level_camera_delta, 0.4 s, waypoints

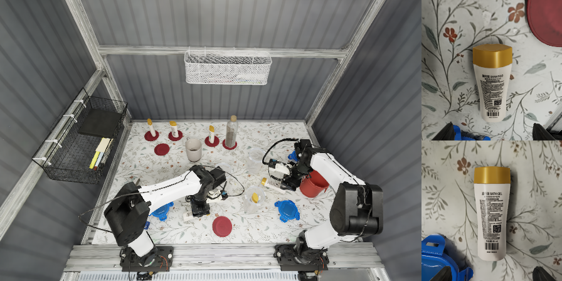R 350 807 413, -18 98 8, 46 1 89, 67. L -47 807 290, -10 99 -3, 25 -1 -97, 67. Camera 893, 1 78 63, 100 -1 0

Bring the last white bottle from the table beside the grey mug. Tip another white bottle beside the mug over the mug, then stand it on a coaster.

R492540513506505500501 L502539503497499518501
